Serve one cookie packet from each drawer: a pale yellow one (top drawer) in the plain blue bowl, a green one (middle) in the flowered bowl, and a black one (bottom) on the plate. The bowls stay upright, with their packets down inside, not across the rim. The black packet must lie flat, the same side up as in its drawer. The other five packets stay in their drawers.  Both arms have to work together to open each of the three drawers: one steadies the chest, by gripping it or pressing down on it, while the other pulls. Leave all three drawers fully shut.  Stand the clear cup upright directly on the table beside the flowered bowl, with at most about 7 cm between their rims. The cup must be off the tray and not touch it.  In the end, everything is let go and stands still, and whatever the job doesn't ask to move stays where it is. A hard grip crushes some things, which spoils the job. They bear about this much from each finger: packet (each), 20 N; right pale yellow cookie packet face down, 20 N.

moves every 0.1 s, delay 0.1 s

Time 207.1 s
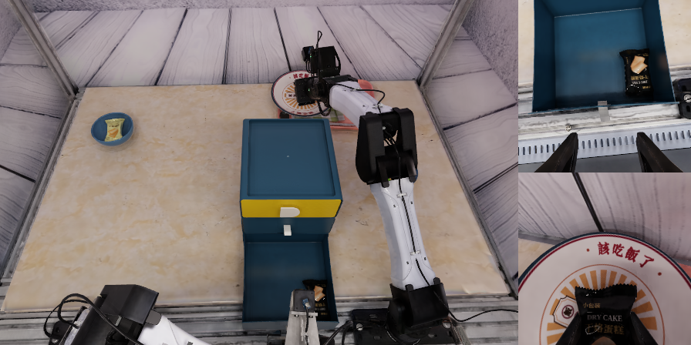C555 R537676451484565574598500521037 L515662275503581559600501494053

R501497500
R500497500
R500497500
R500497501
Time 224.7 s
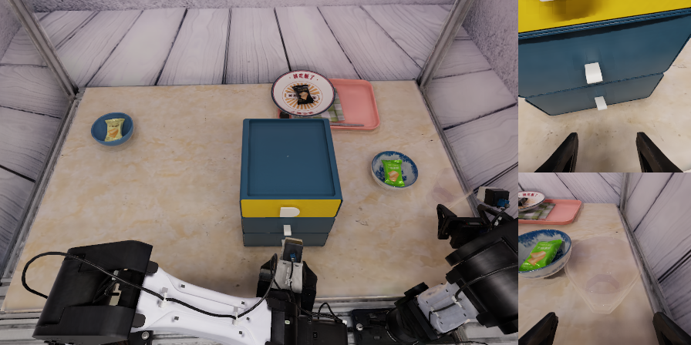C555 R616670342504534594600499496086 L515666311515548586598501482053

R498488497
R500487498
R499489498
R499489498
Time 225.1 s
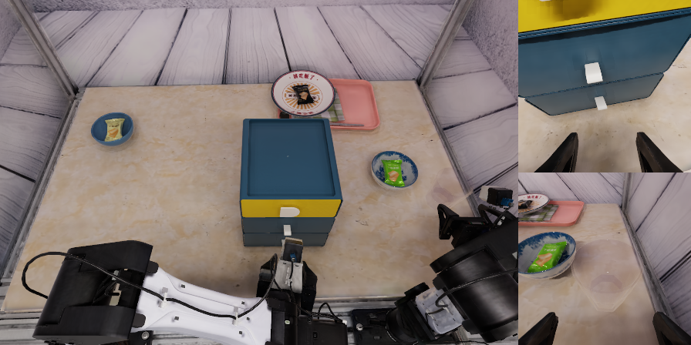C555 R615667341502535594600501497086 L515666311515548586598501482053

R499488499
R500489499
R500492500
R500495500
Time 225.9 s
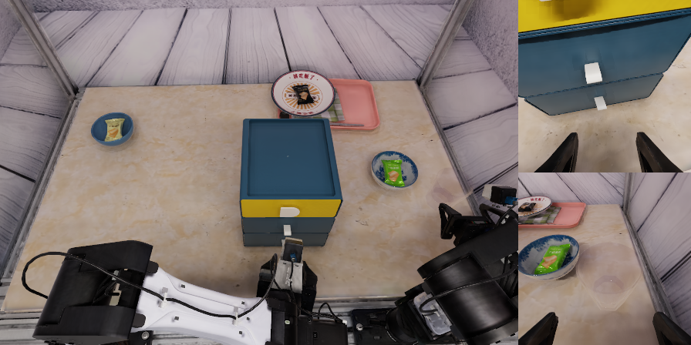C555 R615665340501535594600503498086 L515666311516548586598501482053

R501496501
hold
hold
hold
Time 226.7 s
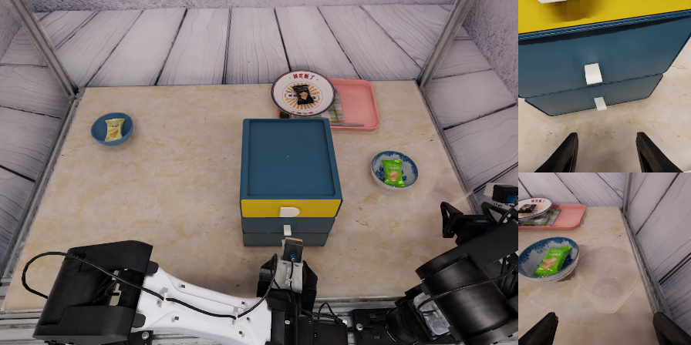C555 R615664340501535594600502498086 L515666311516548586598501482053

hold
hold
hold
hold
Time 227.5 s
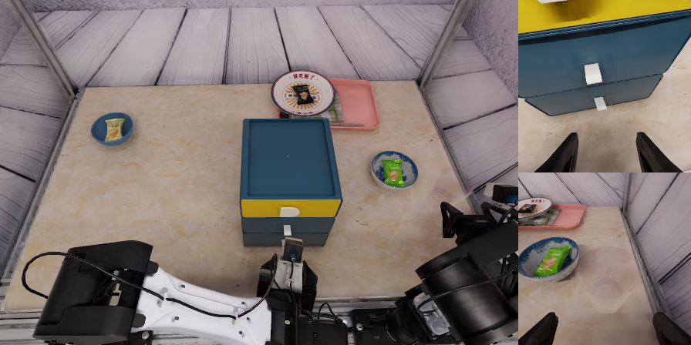C555 R615664340501535594600502498086 L515666311516548586598501482053

done
